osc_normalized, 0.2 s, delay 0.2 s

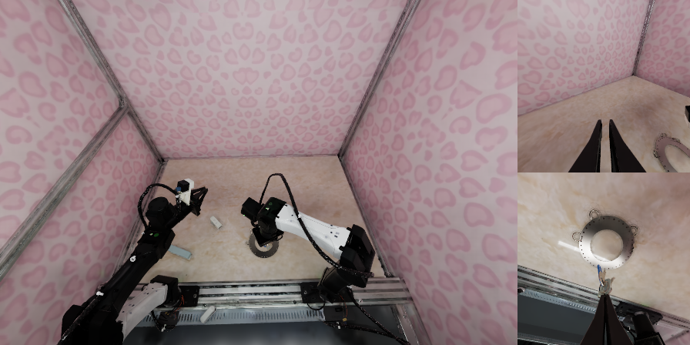R 170 -74 135, 2 2 -100, 41 -91 -1, 1. L 327 174 261, 81 -57 -11, -57 -82 2, 11. Camera -101 -45 888, 63 0 -77, -2 -100 -1

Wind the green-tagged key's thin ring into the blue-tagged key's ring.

[-0.011, -0.004, -0.012, -0.004, 0.002, 0.006, 1.00, 0.000, 0.000, 0.000, 0.000, 0.000, 0.000, 0.77]
